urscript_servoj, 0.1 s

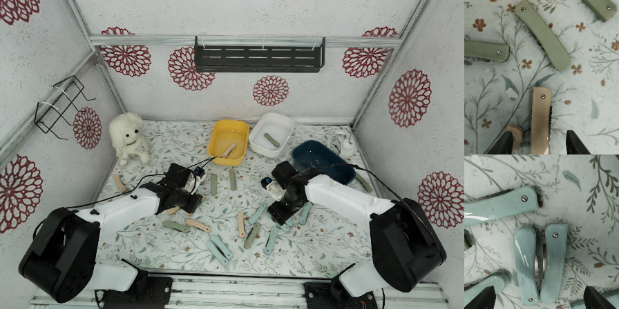R joints 30 90 56 -53 -3 -11, 242 -152 54, 10 9 -99, 66 -75 0, 77. L joints -24 82 40 -20 2 8, 289 164 51, 42 -26 -87, -53 -85 -1, 45. Camera -102 6 792, 63 3 -77, 3 -100 -1
servoj([0.5162, 1.5698, 0.9785, -0.9212, -0.0492, -0.1877]) # right
rq_move(49) # right
servoj([-0.4157, 1.4263, 0.7027, -0.3566, 0.0357, 0.1313]) # left
rq_move(134) # left

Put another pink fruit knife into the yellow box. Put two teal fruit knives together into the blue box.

servoj([0.5386, 1.7094, 1.0759, -0.9715, -0.0235, -0.1629]) # right
servoj([-0.4225, 1.4955, 0.6992, -0.2939, 0.0315, 0.1270]) # left
rq_move(132) # left
